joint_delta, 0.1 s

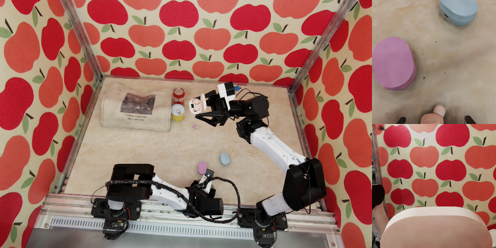R joints 27 86 64 53 -72 29, 249 -2 403, -18 97 17, 98 18 1, 59. L joints -90 107 55 -15 -45 -60, 114 -65 27, 70 -28 -66, -36 -93 1, 48. Camera -182 24 974, 54 1 -84, 6 -100 2

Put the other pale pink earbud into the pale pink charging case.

R500500500500500500486 L506518504500518507501
